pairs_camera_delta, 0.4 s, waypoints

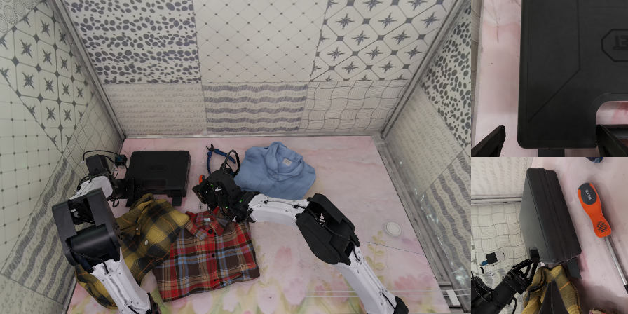R -136 110 949, -70 -13 70, 37 78 51, 0. L -386 117 995, 2 13 99, 100 -1 -2, 93. Camera 893, -1 -64 -77

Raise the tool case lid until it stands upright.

R: position x=+1 y=+0 z=+0 rotation rx=+0.1 ry=+0.2 rz=-0.2 | L: position x=+3 y=-1 z=+7 rotation rx=-0.8 ry=-0.2 rz=-0.3 grip=+1
